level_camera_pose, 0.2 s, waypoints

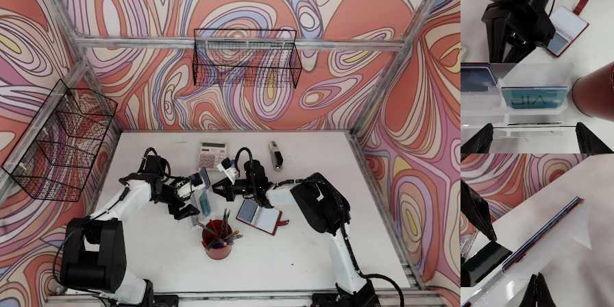R -58 815 494, -96 26 8, 21 50 84, 0. L -117 773 417, 64 74 19, 31 -3 -95, 85. Camera 891, 1 77 63, 100 -1 0
R485704373404526508521550584000 L471693354564574519531497405085

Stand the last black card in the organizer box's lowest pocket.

R485704374404526508521550584000 L470694354564575519531497405081
